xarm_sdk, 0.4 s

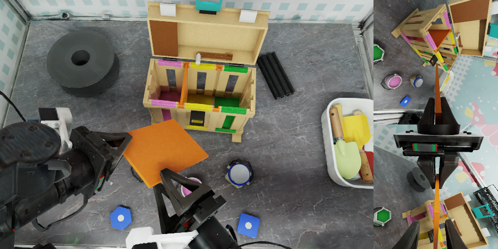R 171 42 296, 74 66 -14, 49 -39 78, 36. L 238 115 299, 59 -49 -64, 49 -41 77, 6. Camera 122 1 729, 33 2 -94, 3 -100 -1
right.set_servo_cartesian([170.6, 41.8, 295.7, 99.9, -37.5, 125.6])
right.set_gripper_position(342)
left.set_servo_cartesian([237.7, 115.2, 298.6, 129.9, -0.3, 50.3])
left.set_gripper_position(57)

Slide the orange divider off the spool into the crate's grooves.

right.set_servo_cartesian([185.5, 56.1, 303.1, 98.1, -38.6, 127.2])
right.set_gripper_position(349)
left.set_gripper_position(0)
